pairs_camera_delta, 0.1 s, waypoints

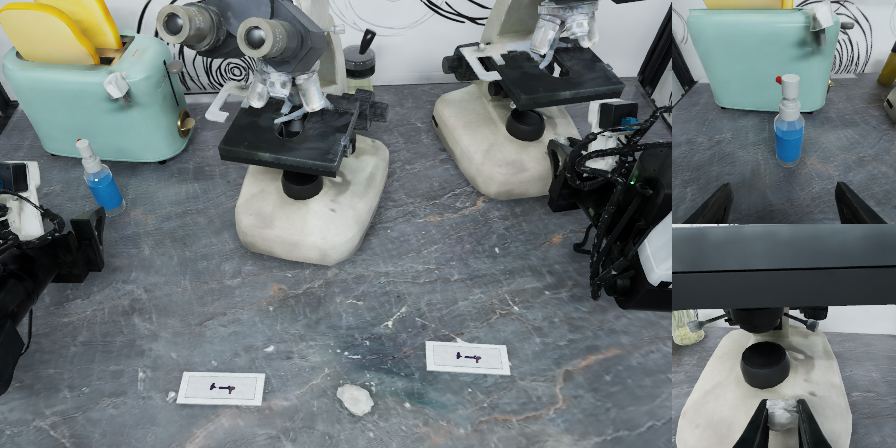R 308 -104 715, -18 -69 70, 98 -14 12, 23. L -333 -10 653, 4 -58 82, 100 1 -4, 72. Camera 553, -2 -66 -75

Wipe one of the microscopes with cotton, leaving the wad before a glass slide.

R: position x=-12 y=+5 z=+4 rotation rx=-1.4 ry=+0.2 rz=-0.9 grip=-7 | L: position x=+0 y=+0 z=+0 rotation rx=+0.1 ry=+0.3 rz=+0.0 grip=-1
